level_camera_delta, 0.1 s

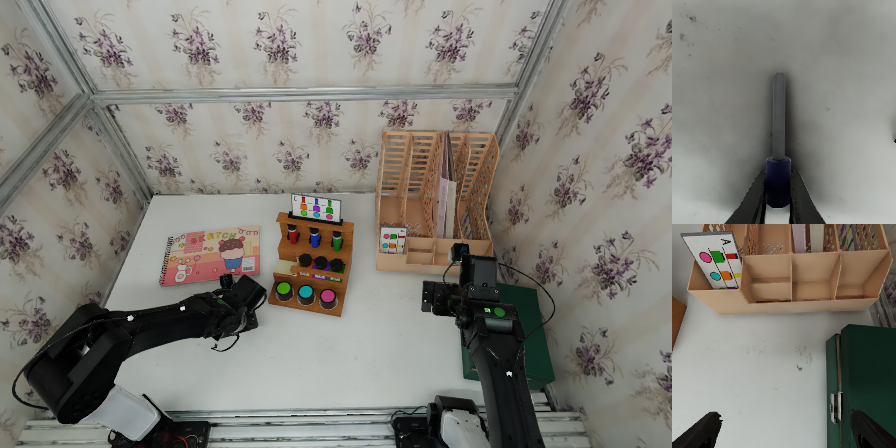R 250 696 382, 5 78 62, 100 1 -8, 88. L -259 859 393, -14 90 41, 95 1 31, 15. Camera 873, 0 76 65, 100 0 0

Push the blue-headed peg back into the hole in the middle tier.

R500500500500500500501 L494477488493503505485
